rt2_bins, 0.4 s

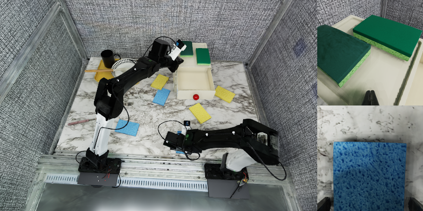R 130 -106 19, 40 -3 -91, -7 -100 0, 91. L 508 -78 238, 53 -74 -42, -82 -58 -2, 0. Camera -200 6 900, 54 3 -84, 5 -100 0

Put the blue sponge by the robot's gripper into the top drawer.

0 128 128 128 128 128 128 11 128 128 128 128 128 128 255
